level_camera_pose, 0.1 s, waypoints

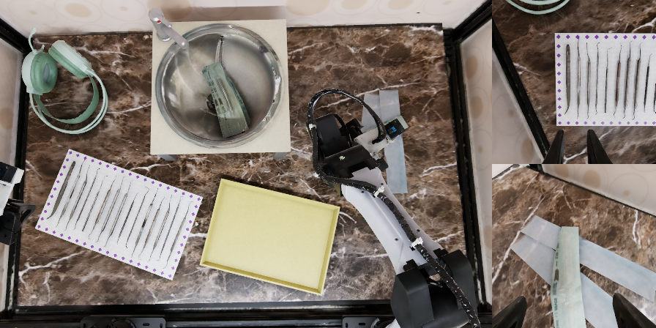R 276 803 156, 65 66 38, 52 -1 -86, 82. L -479 735 7, 12 95 30, 94 -1 -34, 20. Camera 885, -2 99 13, 100 2 0
R569701289565566538552499414082 L380684252512595530594499466020

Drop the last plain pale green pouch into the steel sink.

R575706294565566538553498415066 L380684252512594531594500466021
